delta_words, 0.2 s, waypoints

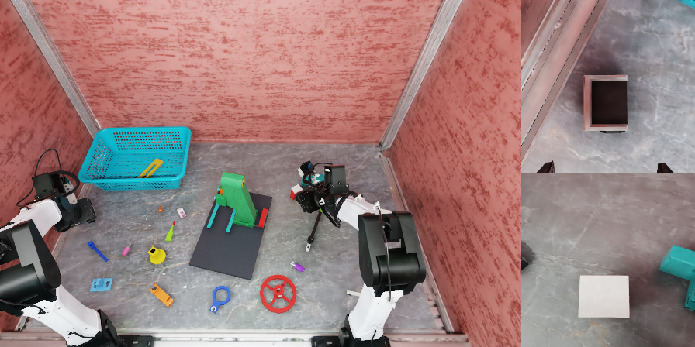R 154 808 566, -36 71 60, 86 0 51, 52. L -556 811 483, -22 87 44, 89 0 45, 57. Camera 882, 1 78 63, 100 -1 0

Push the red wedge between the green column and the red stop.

R left 9 down 10 away 17 tipaway 1 tipleft 1 open 1 L right 0 close 1
